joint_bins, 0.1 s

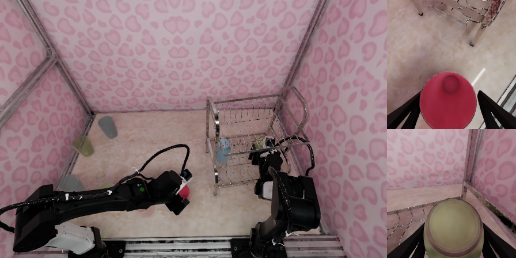R joints -14 90 19 60 -4 0, 388 -385 120, 97 -16 -20, -16 -99 0, 79. L joints -63 83 50 -23 -8 -10, 184 -9 93, 36 -42 -83, -77 -64 -1, 93. Camera -132 -77 875, 64 1 -76, -1 -100 -2

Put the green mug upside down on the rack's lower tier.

129 132 129 131 129 128 104 128 129 128 129 128 128 255
